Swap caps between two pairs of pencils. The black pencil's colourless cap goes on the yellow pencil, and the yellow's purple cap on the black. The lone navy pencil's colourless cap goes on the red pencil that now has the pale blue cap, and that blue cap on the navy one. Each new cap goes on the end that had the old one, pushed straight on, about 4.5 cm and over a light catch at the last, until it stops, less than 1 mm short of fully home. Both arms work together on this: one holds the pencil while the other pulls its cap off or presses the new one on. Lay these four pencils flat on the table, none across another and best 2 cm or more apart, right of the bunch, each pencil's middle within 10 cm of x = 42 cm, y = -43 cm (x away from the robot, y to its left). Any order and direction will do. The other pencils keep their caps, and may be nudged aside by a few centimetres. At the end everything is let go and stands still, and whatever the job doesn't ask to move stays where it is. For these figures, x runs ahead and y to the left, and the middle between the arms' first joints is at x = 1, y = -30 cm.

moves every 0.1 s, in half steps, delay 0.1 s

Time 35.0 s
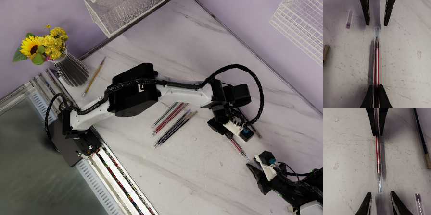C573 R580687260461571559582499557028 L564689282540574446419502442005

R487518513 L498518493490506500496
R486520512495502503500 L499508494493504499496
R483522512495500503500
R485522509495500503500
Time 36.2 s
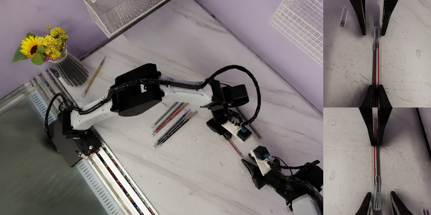C573 R577690264460571558582500557028 L563692282538572442417499444006

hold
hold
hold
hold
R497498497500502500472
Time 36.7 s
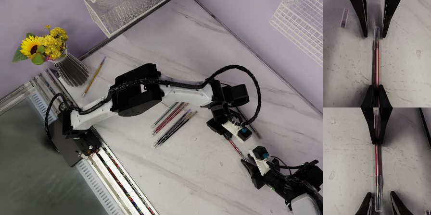C573 R577690264460571558582501557028 L563691282539572442417499444005

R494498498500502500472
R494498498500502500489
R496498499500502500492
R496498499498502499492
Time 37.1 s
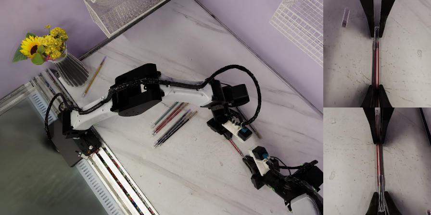C573 R577690263460571558583501556009 L564691282539572442417499444005

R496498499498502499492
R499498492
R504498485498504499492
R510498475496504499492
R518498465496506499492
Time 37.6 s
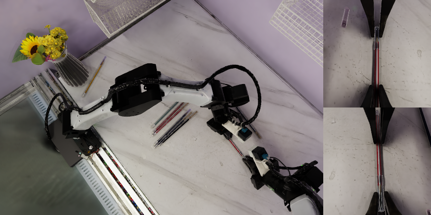C573 R576690263460571558583500556009 L563691282539572442417499444006

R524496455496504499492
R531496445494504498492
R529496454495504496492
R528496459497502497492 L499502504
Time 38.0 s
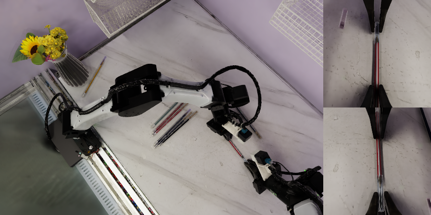C573 R578690259460571558583501555009 L563691281538571441417499444006

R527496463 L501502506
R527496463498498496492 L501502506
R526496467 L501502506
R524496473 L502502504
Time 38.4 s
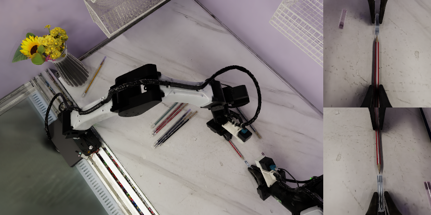C573 R581690254460571558584502554010 L563691281538571441417498444006

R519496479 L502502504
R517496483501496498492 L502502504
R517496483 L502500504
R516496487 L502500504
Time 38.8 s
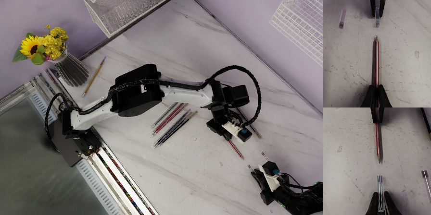C573 R583690251461572557584502555010 L563691281538571441417498444006

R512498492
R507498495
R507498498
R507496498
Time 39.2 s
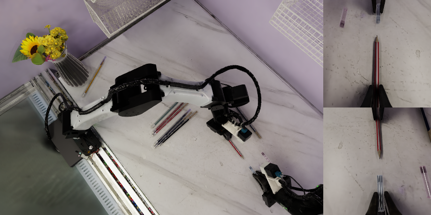C573 R584690250461572557583502555010 L563691281538572442417498444006

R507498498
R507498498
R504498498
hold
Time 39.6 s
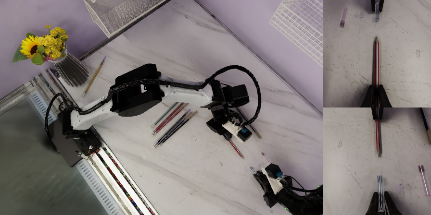C573 R585690250461572557583501556010 L563691281538572442417498444006

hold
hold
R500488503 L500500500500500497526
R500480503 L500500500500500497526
